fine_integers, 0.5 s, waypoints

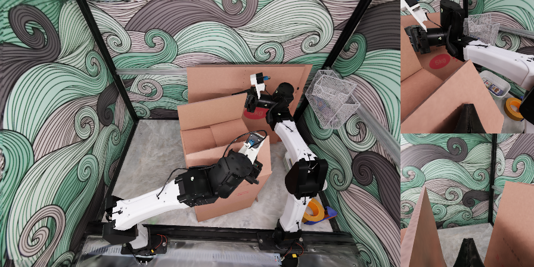R 464 -109 454, 19 98 9, 98 -19 -5, 0. L 187 -134 445, 69 -68 -25, -70 -71 0, 0. Camera -110 38 911, 64 0 -77, -2 -100 -2
46397,-10892,45355,-12948,-10091,-13562,0,18680,-13432,44482,20074,-8280,15603,0

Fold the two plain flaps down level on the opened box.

46017,-10994,46440,-12752,-10313,-14087,0,20862,-12978,38953,21175,-9579,13568,0
